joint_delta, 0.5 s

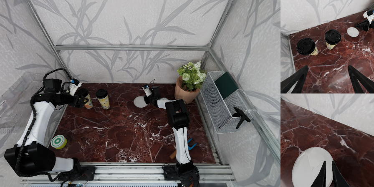R joints 15 131 84 9 -14 -12, 559 -110 45, 67 44 -60, 55 -83 1, 14. L joints 11 81 80 -52 25 28, 367 307 267, 62 -30 -73, -42 -91 1, 94. Camera -121 -62 894, 64 0 -77, 0 -100 0

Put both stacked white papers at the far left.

R503439532357514505533 L500500500500500500501
